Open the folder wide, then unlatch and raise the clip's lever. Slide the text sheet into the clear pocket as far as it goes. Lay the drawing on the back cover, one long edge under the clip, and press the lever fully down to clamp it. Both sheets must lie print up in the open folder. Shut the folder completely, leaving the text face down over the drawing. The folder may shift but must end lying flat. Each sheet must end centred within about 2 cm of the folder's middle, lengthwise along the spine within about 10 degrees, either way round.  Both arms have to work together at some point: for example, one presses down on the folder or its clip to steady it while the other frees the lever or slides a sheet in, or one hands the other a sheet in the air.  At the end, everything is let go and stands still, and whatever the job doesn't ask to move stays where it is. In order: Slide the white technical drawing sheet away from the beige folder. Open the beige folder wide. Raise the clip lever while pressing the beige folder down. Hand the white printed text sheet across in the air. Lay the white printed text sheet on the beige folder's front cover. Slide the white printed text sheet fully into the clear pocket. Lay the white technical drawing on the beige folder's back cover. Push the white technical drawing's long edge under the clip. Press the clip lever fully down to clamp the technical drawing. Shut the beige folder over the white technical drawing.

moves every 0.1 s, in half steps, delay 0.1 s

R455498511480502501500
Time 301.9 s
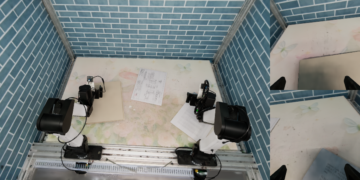C556 R593708388507545589599507488092 L427702401493536593599516501093

R409496520462504505500
R374488531448506506500
R379490522438514506500
R392514506428522505500
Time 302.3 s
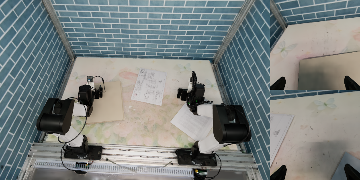C556 R575704395501556583600508494092 L427702401493536593599516501093

R397536491418524504500
R400554481416524500500
R404554477420522500500
R414552474430520497500
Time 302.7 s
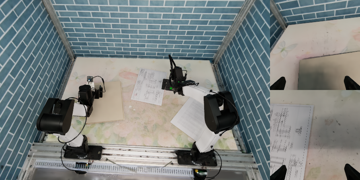C556 R552703403501579561599508488092 L427702401493536593599516501093

R420548474440518496500
R422548473446516496500
R420548477450514497500
R417548484452514497500
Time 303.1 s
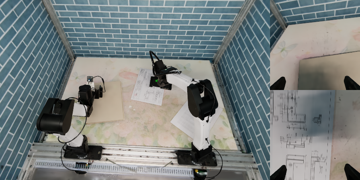C556 R535709406503592539598505482092 L427702401493536593599516501093

R413548482452512499500
R446534474462510499500
R481522459470508496500
R511510453476506496500
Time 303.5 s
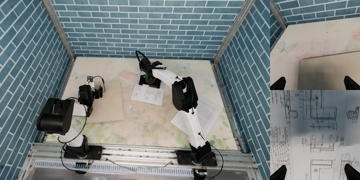C556 R521715409503597525598503478092 L427702401493536593599516501093

R512502469484504497500
R509500479490504497500
R507500483492502499500
R505502488494502498500
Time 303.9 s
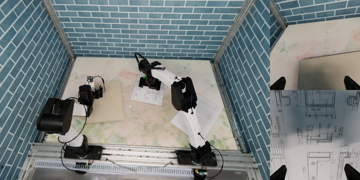C556 R521716405504598519597500477092 L427702401493536593599516501093

R503502492
R504502496
hold
hold
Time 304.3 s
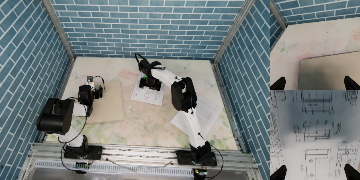C556 R522716404505598517597499476092 L427702401493536593599516501093

hold
R502520504
R502542504
R502554504
R504564500
R500550502
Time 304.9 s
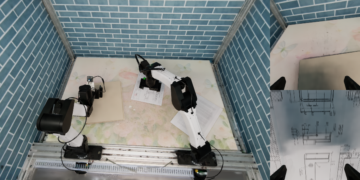C556 R522720404505598517597499476092 L427702401493536593599516501093

R500532504
R513520507
R528518506500496500500
R552520504498492498500
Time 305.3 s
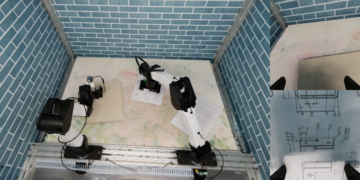C556 R522724405504598518597500475092 L427702401493536593599516501093

R572518501498490498500
R584516498496486498500
R586516496496484498500
R582516496496482498500
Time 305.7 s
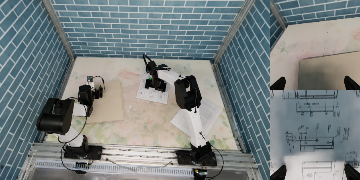C556 R533724407504598519597501477092 L427702401493536593599516501093

R578514495496480498500
R552514492496482498500
R547514491494484498500
R543516489494484498500
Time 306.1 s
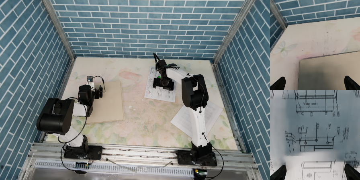C556 R545724410503598520598500481092 L427702401493536593599516501093

R545514487494484498500
R537516485494488498500
R531516484494488498500
R525516482494488498500
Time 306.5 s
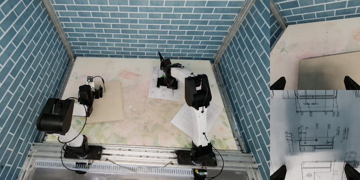C556 R551724411503598520599500485092 L427702401493536593599516501093

R525516482494490498500
R525516482494490498500
R525514482494492498500
R523514480494492498500
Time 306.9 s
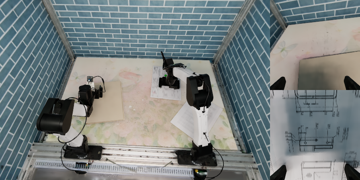C556 R554724411502598520599500487092 L427702401493536593599516501093

R523514480494492498500
R521514479494492498500
R515514479494494498500
R511512479492494499500
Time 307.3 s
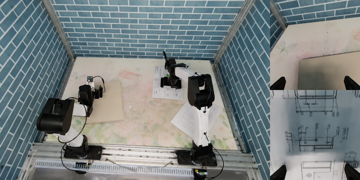C556 R557724412502598521599500489092 L427702401493536593599516501093

R507512479492496499500
R505512480492496499500
R500500500500500500500
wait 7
R498472498 L484508477483500491481
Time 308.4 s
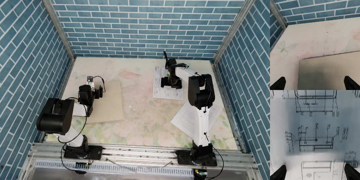C556 R557724412502598521599500489092 L427702401493536593599516501093

R496442496 L471514456469502484481
R457432483501496514484 L459516437456502475470
R418430468502492528484 L461522429450504471480
R382436450503490542479 L471534426444508468471
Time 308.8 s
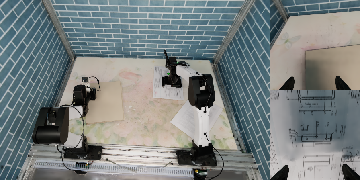C556 R556720411500598518599502489081 L421702394493548588599510502060

R353442440503486550487 L477538423439510466481
R343450437504486554481 L480534419439512464471
R342454445506488558487 L484530417441514466480
R342452449506488560480 L494532416443514466481
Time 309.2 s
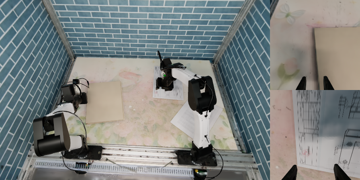C556 R534714399476596515597525496052 L411707383502572569600494504018

R340448453508488562487 L504536418445516466490
R338448455510488561481 L516546419445516466487
R338452455510488563487 L521548420447514466493
R351460460510490555493 L524530442464512474500
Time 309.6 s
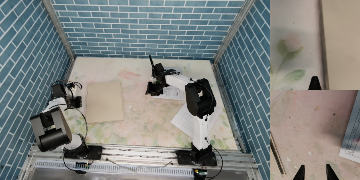C556 R516713390456589512589545500030 L409712374513585551598482504000

R363466467509492549500 L522512464479510481500
R374474473511494543500 L519496483491508489500
R378484472511494541500 L512490495495506492500
R380494470509494539500 L508490497498504494500
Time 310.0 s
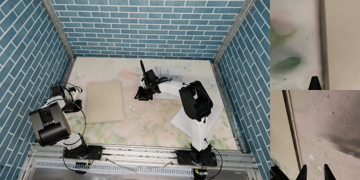C556 R497714383440579510580560503026 L410716368521589540597476504000

R382504470509494537500 L508490499498504494500
R415504484506496530500 L508494499500502494500
R447498494506498522500 L506498498
R472484504507500516500 L504500498
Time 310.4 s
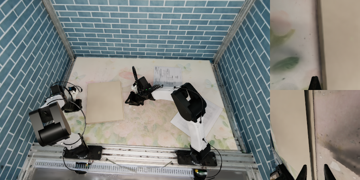C556 R483716377431571509572569506026 L411715368523589539597474503000

R482482507507500514500
R486486503505498510500
R488488501505496510500
R488490501505496508500
